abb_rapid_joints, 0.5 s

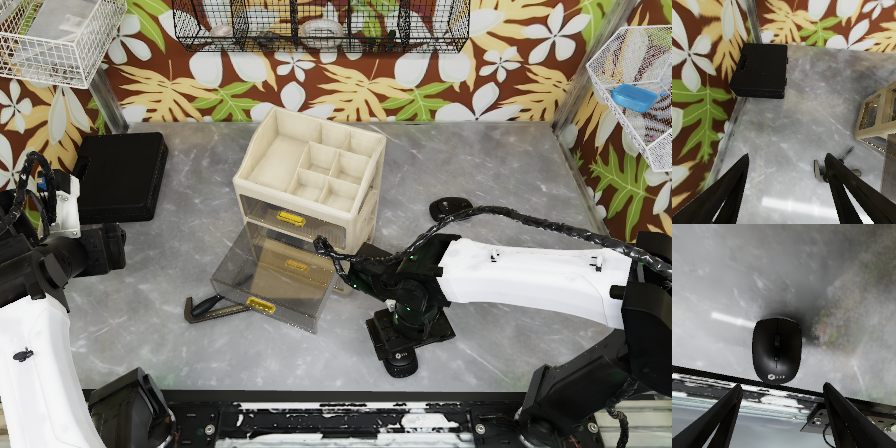R joints 58 86 54 -60 0 41, 121 -102 60, -2 -3 -100, 29 -96 2, 79. L joints 33 43 46 -46 19 17, 231 388 211, 76 10 -65, 13 -99 -1, 79. Camera -149 17 761, 60 0 -80, 0 -100 0
T_ROB_R: MoveAbsJ [58.0,86.2,54.4,-59.7,0.3,41.2], vmax, fine, tool0;
T_ROB_R: g_MoveTo 79.1;
T_ROB_L: MoveAbsJ [33.2,42.7,46.0,-46.0,19.3,17.2], vmax, fine, tool0;
T_ROB_L: g_MoveTo 79.0;

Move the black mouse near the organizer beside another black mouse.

T_ROB_R: MoveAbsJ [58.2,91.0,49.4,-49.4,0.2,43.8], vmax, fine, tool0;
T_ROB_R: g_MoveTo 79.6;
T_ROB_L: g_MoveTo 80.1;
